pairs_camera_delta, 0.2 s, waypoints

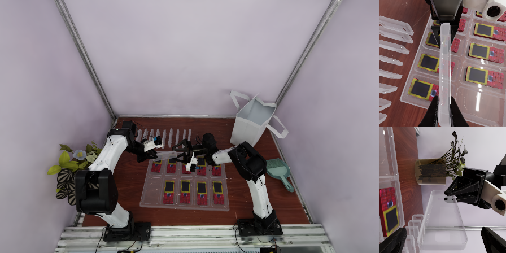R -76 145 857, -97 16 -17, 2 -66 -75, 94. L -177 147 831, 60 42 68, 21 74 -64, 12. Camera 903, 3 -65 -76

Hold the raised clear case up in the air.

R: position x=-9 y=+0 z=+2 rotation rx=+1.1 ry=+0.3 rz=+0.5 | L: grip=-6
